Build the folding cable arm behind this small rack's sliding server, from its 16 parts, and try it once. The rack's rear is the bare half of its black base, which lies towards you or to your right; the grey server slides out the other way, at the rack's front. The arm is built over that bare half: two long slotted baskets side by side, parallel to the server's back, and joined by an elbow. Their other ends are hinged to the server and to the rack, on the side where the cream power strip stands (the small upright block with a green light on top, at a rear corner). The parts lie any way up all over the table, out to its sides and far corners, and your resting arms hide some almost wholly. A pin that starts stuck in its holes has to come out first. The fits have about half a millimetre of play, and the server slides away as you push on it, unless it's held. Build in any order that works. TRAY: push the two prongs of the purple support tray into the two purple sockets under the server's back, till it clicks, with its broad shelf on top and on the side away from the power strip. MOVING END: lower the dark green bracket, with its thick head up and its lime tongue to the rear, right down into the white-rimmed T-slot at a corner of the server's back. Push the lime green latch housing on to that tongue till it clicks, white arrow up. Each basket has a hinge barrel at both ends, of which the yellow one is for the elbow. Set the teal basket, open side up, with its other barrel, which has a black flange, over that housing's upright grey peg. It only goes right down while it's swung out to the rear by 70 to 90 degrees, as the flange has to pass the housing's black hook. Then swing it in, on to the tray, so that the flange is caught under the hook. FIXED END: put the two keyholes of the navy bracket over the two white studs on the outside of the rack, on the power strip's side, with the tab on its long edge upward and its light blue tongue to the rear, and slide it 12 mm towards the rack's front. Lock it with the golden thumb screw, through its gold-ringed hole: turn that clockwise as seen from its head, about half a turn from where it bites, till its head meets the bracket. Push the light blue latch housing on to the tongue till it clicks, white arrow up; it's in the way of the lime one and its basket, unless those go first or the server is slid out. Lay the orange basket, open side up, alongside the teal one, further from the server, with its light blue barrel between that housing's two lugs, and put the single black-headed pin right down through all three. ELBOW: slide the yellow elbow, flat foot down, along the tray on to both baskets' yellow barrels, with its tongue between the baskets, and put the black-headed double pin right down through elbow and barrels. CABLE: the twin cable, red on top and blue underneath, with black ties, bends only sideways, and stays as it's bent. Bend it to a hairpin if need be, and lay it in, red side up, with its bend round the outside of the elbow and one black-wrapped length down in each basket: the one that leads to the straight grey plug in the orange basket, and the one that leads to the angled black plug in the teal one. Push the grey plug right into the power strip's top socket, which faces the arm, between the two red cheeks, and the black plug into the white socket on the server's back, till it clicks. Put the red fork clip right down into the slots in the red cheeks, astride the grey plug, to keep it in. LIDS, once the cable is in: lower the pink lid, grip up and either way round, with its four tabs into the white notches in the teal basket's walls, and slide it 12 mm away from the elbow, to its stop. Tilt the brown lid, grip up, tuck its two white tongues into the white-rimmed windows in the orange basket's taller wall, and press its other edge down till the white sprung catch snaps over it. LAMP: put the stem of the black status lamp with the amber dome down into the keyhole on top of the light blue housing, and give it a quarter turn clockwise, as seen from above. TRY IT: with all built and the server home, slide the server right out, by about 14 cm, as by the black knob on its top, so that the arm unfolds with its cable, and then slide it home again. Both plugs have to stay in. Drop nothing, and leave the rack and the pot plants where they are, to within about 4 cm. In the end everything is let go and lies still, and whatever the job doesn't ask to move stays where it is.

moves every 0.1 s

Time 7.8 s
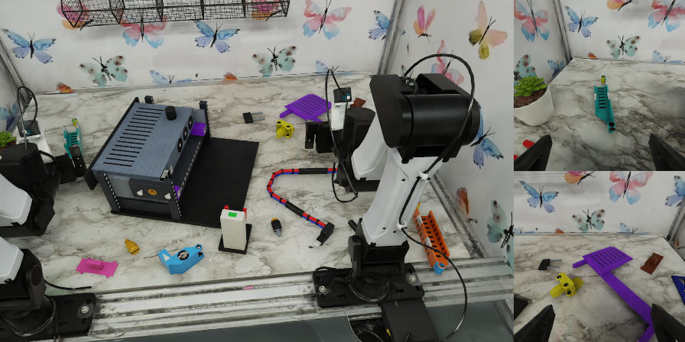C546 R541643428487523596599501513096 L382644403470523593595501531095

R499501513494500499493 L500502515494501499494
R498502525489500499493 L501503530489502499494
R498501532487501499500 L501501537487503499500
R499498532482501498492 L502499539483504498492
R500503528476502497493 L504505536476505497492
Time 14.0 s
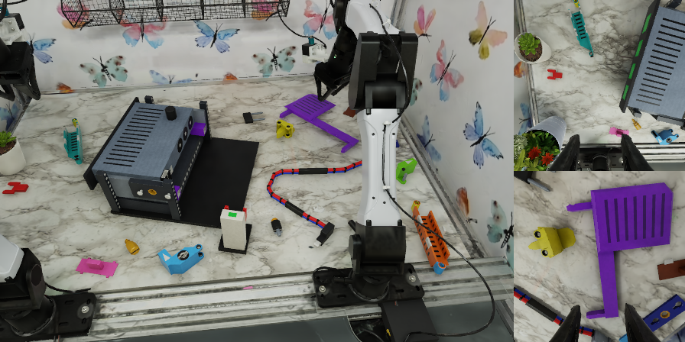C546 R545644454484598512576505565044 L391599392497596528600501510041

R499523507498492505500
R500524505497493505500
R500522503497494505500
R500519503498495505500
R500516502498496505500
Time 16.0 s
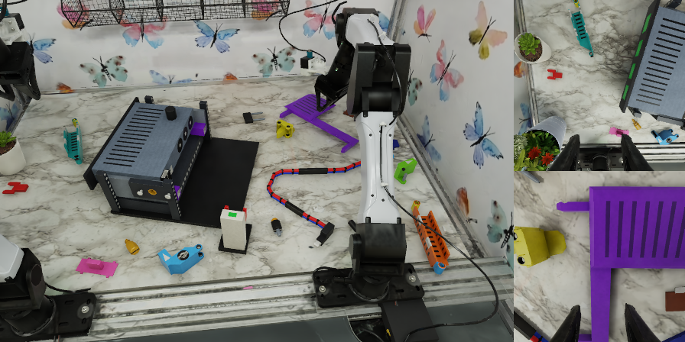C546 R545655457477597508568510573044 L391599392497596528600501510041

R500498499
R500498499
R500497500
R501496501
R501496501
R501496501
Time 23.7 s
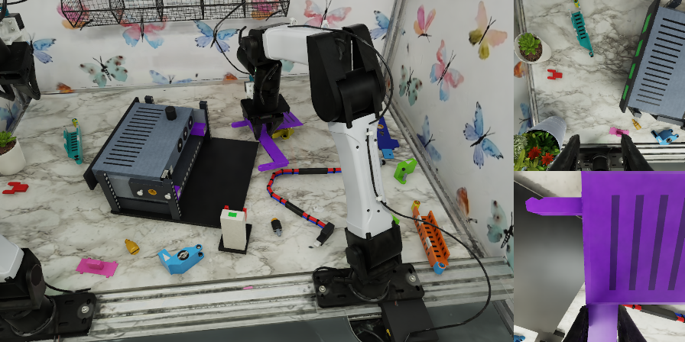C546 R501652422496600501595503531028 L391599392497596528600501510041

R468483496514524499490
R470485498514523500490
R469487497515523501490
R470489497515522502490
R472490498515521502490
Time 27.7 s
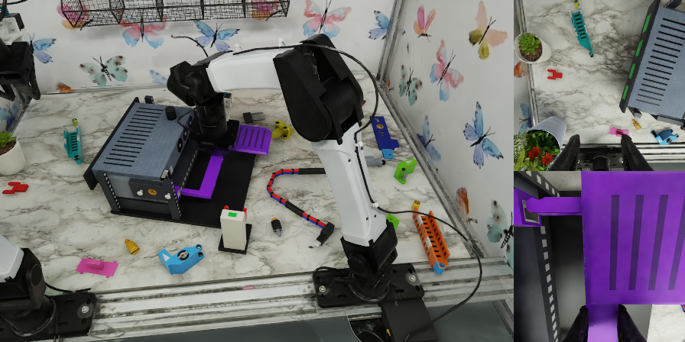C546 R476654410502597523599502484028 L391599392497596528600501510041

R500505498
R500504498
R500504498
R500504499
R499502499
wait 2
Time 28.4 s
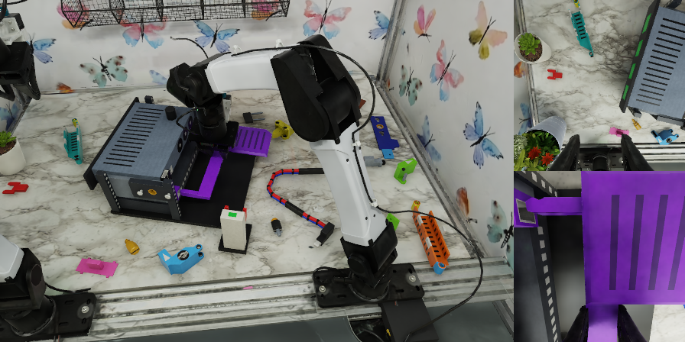C546 R475655410502597522599502483028 L391599392497596528600501510041

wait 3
R500500498
R500500496499499499490
R500500497
R500500497
hold
hold
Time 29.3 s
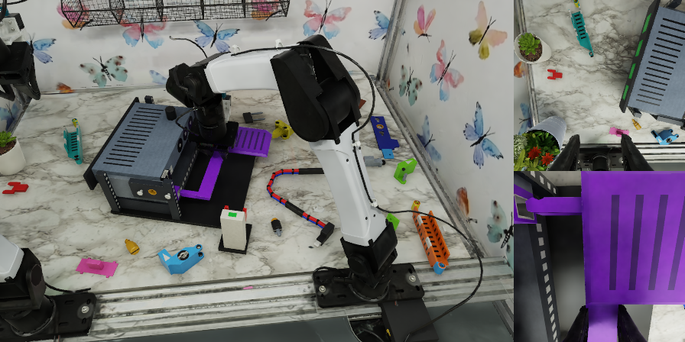C546 R475655409503598521599501483028 L391599392497596528600501510041

hold
R496501500
R493501501
R489501501
R489501501
R489501501
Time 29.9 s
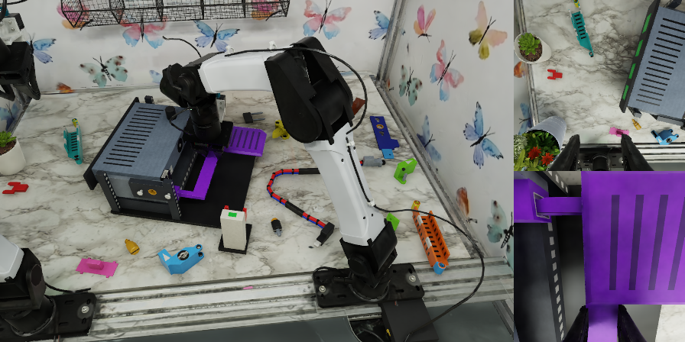C546 R472655410503598522599500484028 L391599392497596528600501510041

R489500501
R487501501
R486501501
R488501501
R490500501500501501490
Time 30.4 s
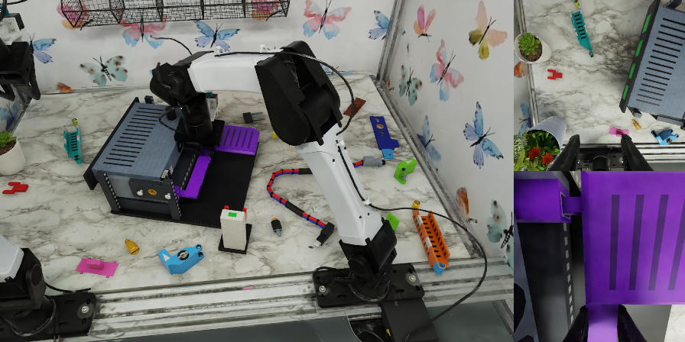C546 R467655411504598521599500484028 L391599392497596528600501510041

R491501500
R490501501
R488500501501500503490
R486500502501500504490
R486500502501500505490
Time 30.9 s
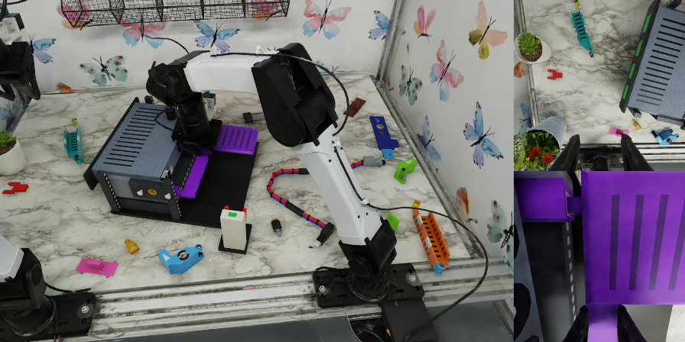C546 R467655411505598521599498484028 L391599392497596528600501510041

R487500502501500505490
R487500502501499505490
R487501502501499505490
R487501502502499505490
R487501502502499505490
R488500503502499504490
R489500503502499504490
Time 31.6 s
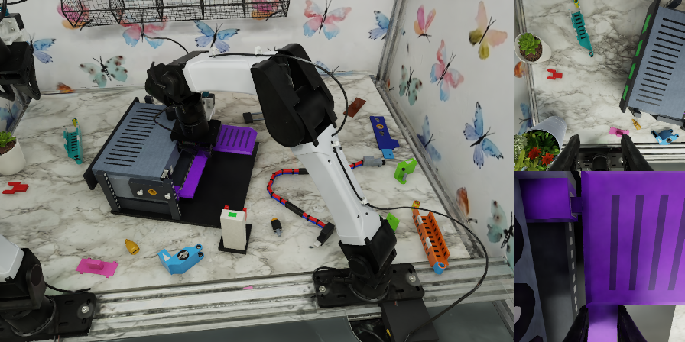C546 R466655411505598521599499483028 L391599392497596528600501510041

R491500502501499503490
R492500502501499503490
R494500502
R494500502
R494500502
R494500502
R495500502
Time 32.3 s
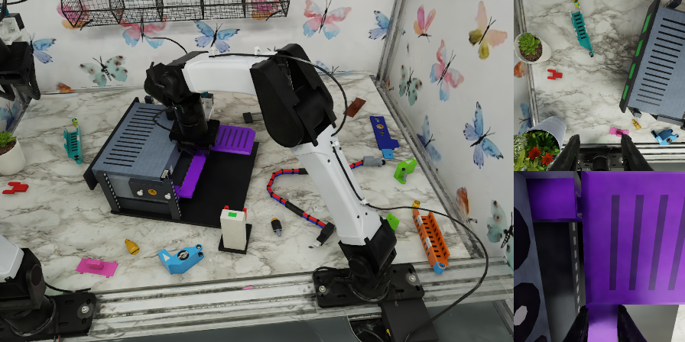C546 R465655411504598522599500484028 L391599392497596528600501510041

R495500502
R495500502
R495500502
R496500501
R496500502
R496500502
R496500501
R496500501
R496500501
R496500501
R496500501
R492499502501500503490
R488497503502499505490
R488497503502499505490
R488497503502500505490
R492498502501500503490
R495499502
R497500501501500501490
R500500500500500500490
R503501499500500499490
R505502499499500498490
R505502499
R505502499
R505502499
R505502499
R505502499
R505502499
R505502499
R505502499
R505502499
R505502499
R505502499
R505502499
R505502499
R502501499
R500501500500500500490
R500501500500500500514
R500501500500500500508
R501501500500500500506
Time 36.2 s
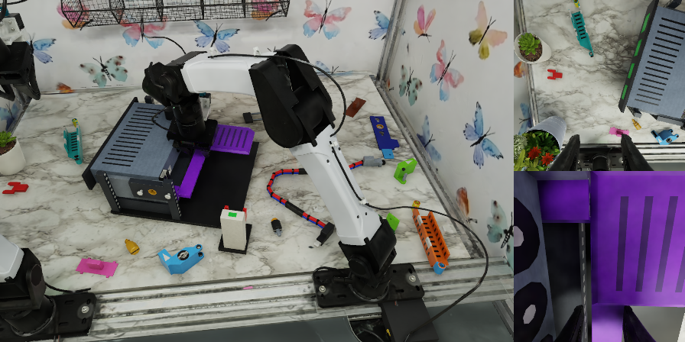C546 R463655411502597522599502485038 L391599392497596528600501510041

R506501498
R505501499
R505501499
R505501499
R505501499
R505501499
R505501499
R505501499
R505501499
R505501499
R505501499
R505501499
R505501499
R505501499
R505501499
R505501499
R505501499
R506490497
R507478496
R508467494499501497500
R508457493
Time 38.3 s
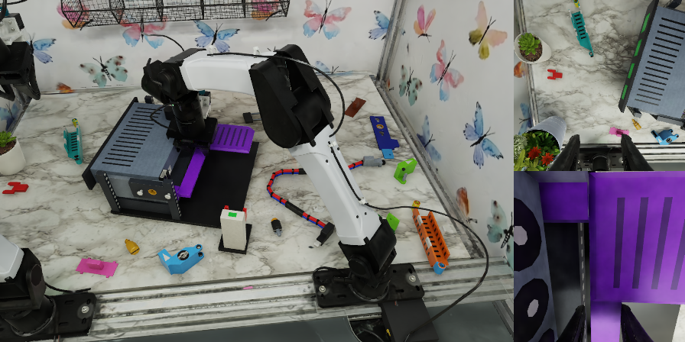C546 R462652412501598522599502485036 L391599392497596528600501510041

R524463493499499495500
R548477489497498490500
R577495485493497481500
R573497486493498481500
R574495488493498481500
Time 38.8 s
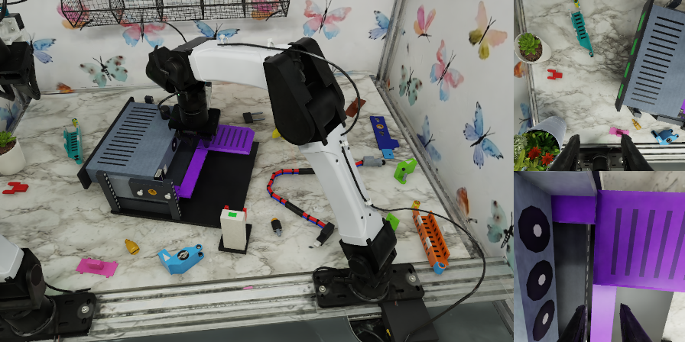C546 R465647412496597523599506490035 L391599392497596528600501510041

R576495484493496481500
R570495481492497481500
R572494479492496481500
R576495480491496480500
R572497479491497480500
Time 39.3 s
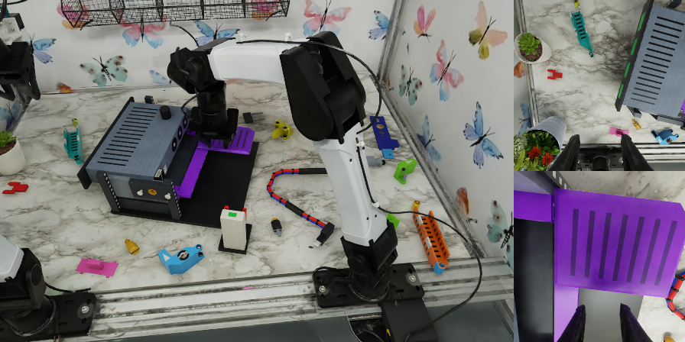C546 R477648411500598521600501496035 L391599392497596528600501510041

R575497479490496480500
R578497477490494479500
R572497476490496480500
R574496477489495480500
R578496478488493479500
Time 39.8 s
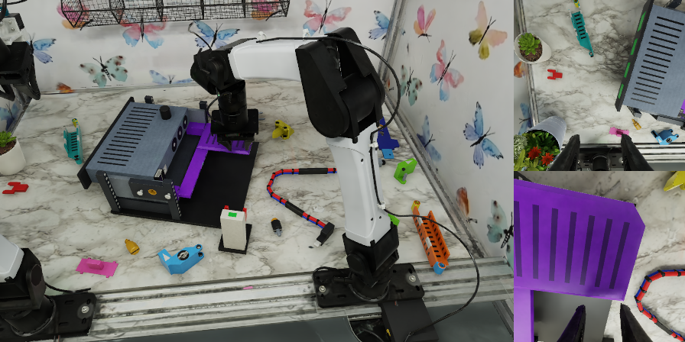C546 R489650410504598518600495502035 L391599392497596528600501510041

R572497476488495479500
R575497475487494479500
R578497473486492478500
R571496471486493479500
R574495471485493479500
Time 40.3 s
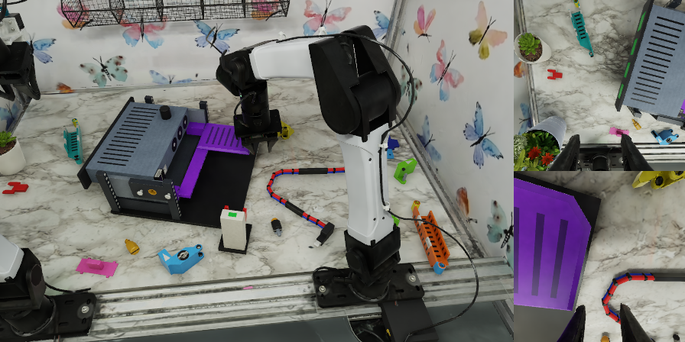C546 R502652411510599513599488510035 L391599392497596528600501510041

R577494470484491479500
R570494467484493480500
R573493463482492480500
R574493460480490480500
R566493458481492481500
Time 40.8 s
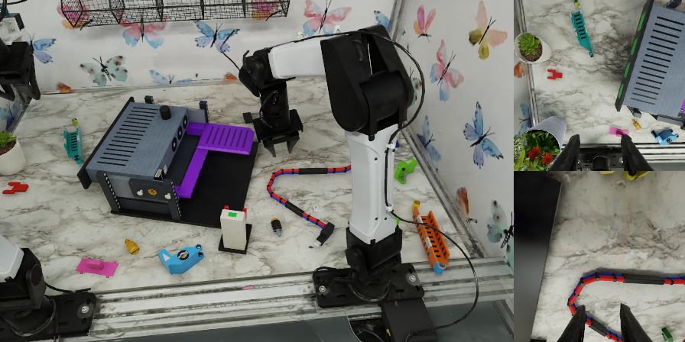C546 R515654410516598508596483521035 L391599392497596528600501510041

R569492457480492481500
R571492453478490482500
R563491453479492483500
R566490450477491484500
R564489449477490485500
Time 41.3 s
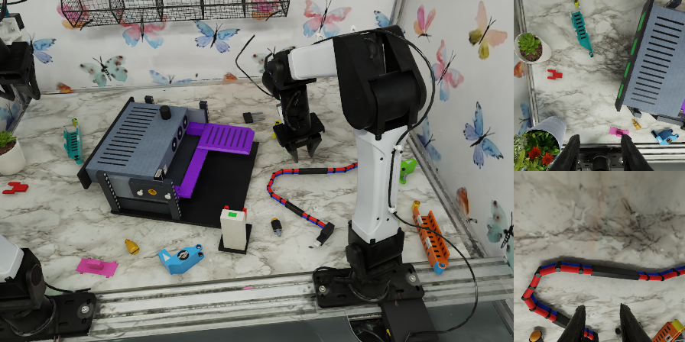C546 R527656408520598502593480531035 L391599392497596528600501510041

R556489450478492485500
R559488445476491486500
R562489441473490487500
R555488442475491487500
R553487443475492488500
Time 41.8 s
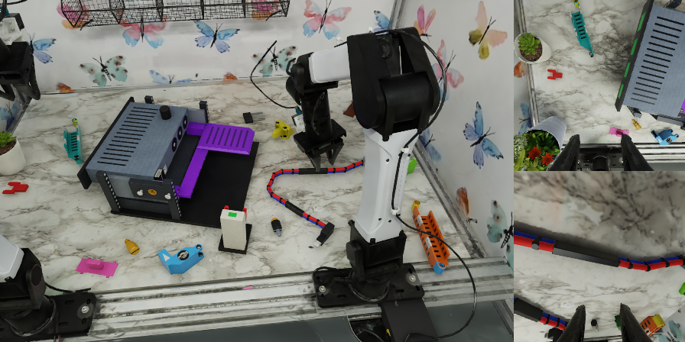C546 R539658403523597494589481541035 L391599392497596528600501510041

R552486439473490489500
R546485441475492490500
R548485437473492490500
R546484437473491491500
R539484440475493491500
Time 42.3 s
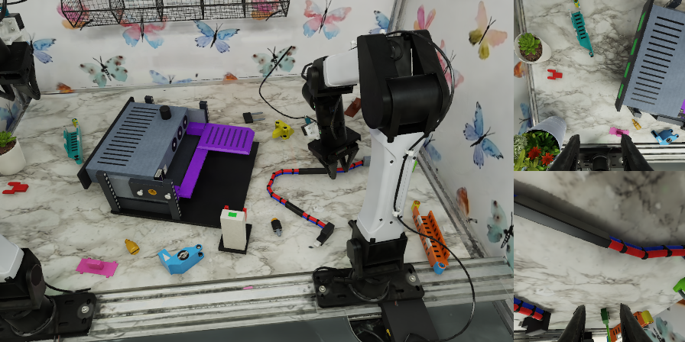C546 R548659397525596487585485550035 L391599392497596528600501510041

R534483444476495491500
R532482444476495492500
R533482441475494493500
R534482438474494493500
R533481438475495493500
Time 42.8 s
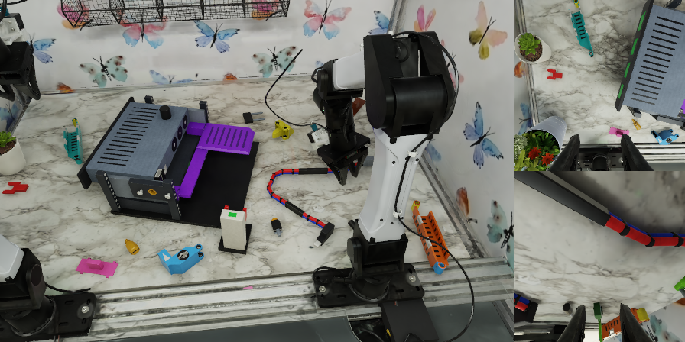C546 R552660394525595482582489556035 L391599392497596528600501510041

R530481440476495493500
R528481441476496493500
R527481442476496493500
R526481443476496493500
R525480443476496494500
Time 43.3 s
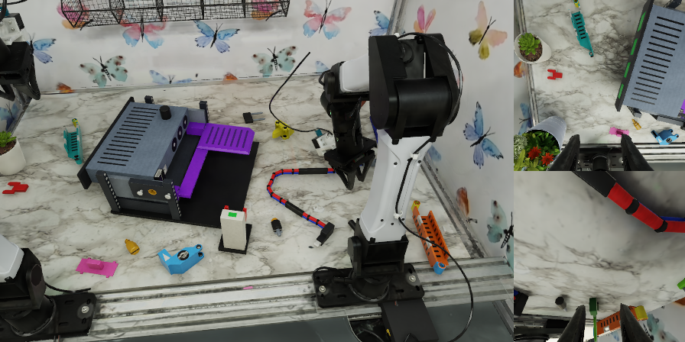C546 R555660391525595479580492560035 L391599392497596528600501510041

R523479445477497494500
R521479446478498493500
R519479447478499493500
R519480447478499493500
R519480448479499493500
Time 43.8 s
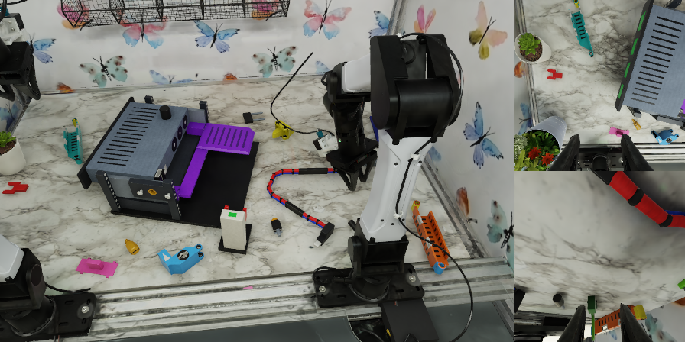C546 R557660390526594478579493561035 L391599392497596528600501510041

R519480448479499493500
R516480451480499493500
R511482458481499495500
R507485464482499497500
R504488468484500498500
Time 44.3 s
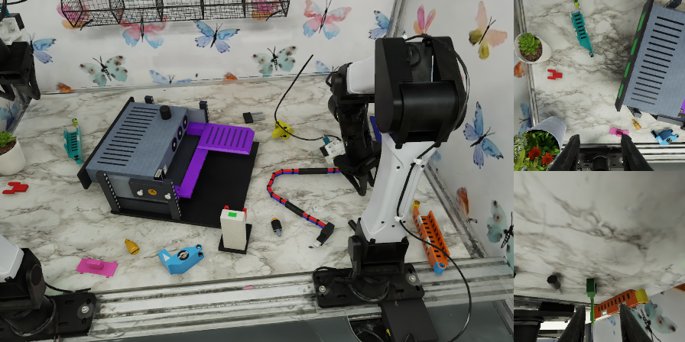C546 R560657384531591472578493562035 L391599392497596528600501510041

R502490472486500499500
R501492477488500500500
R500493481491500500500
R500495486493500500500
R499496490495500500500
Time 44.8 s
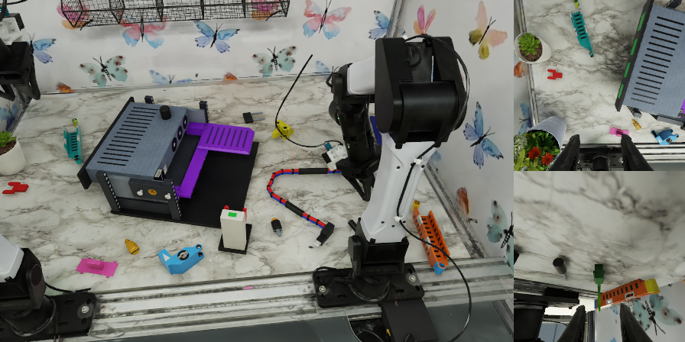C546 R561655378532588464578498562035 L391599392497596528600501510041

R499498495
R499499498
hold
hold
hold
R499501502
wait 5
R503510498
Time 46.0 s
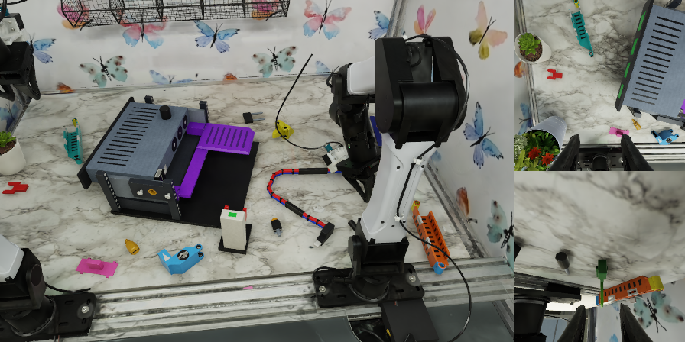C546 R561655377532587462578499562035 L391599392497596528600501510041

R506519494
R505519494
R506519495
R506518499
R507518497
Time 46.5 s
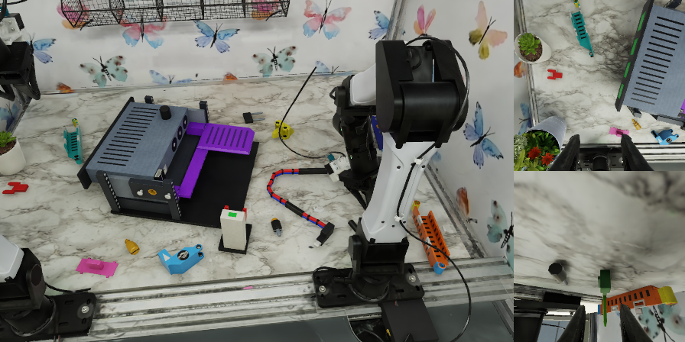C546 R563661374530587461579500561035 L391599392497596528600501510041

R506517497501499500493
R506515498501499499493
R506513499
R505511499
R506510499
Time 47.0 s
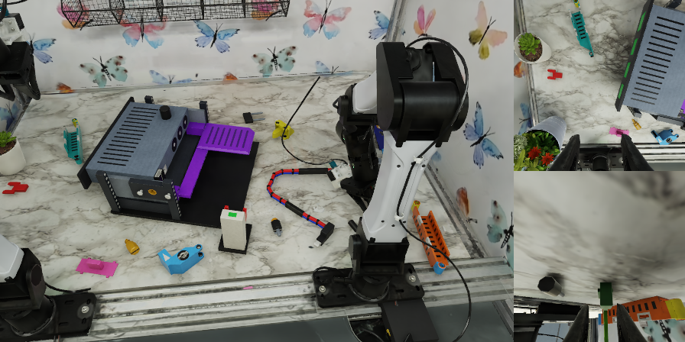C546 R564665373530588462580499561029 L391599392497596528600501510041

R506510498
R506511496
R505509497
R505506498
R504504500
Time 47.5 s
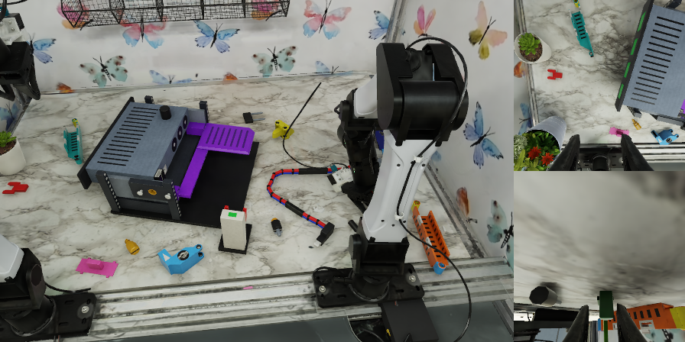C546 R564667372530588462580499561029 L391599392497596528600501510041

R504503500
R503503499
R503503499
R503502498
R502501499
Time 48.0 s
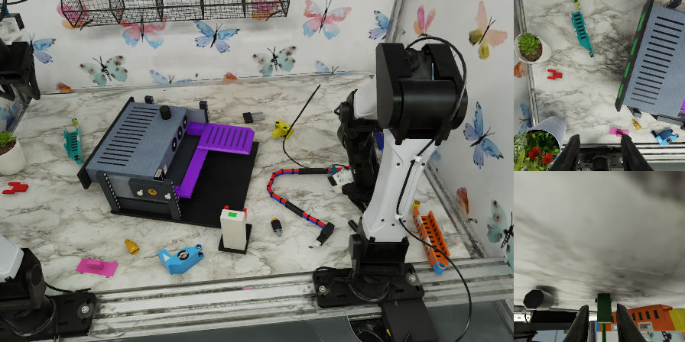C546 R565668372531587462579499562029 L391599392497596528600501510041

hold
hold
hold
hold
R500500500500500501471
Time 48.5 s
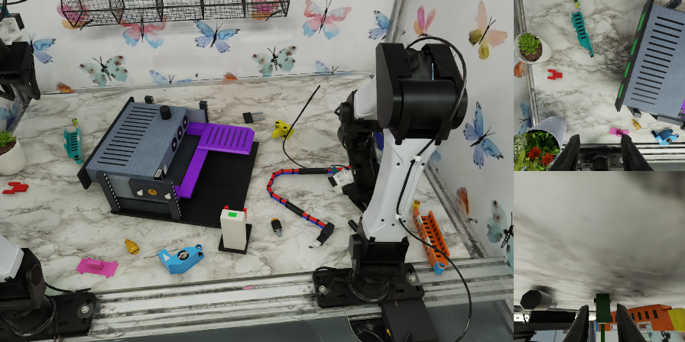C546 R565668372531587462578498562020 L391599392497596528600501510041

R500500500500500501471
R500500500500500500490
R499500500500500500490
R499500500500500500490
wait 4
R498486501501500501490
R497473503
R486472514508498504490
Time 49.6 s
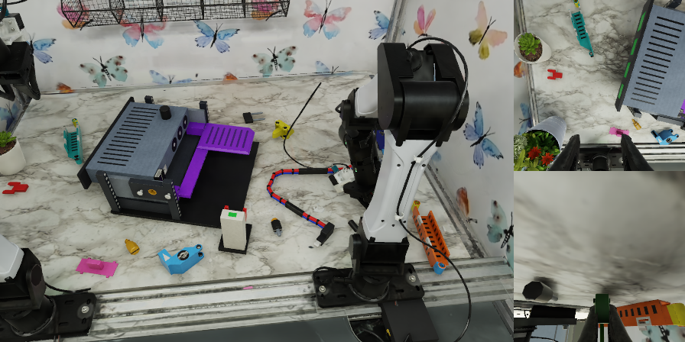C546 R565665373531587463578498562011 L391599392497596528600501510041

R475477525515497506490
R474487523514497507490
R470491524514497509490
R467491529516498510490
R468490531517498509490
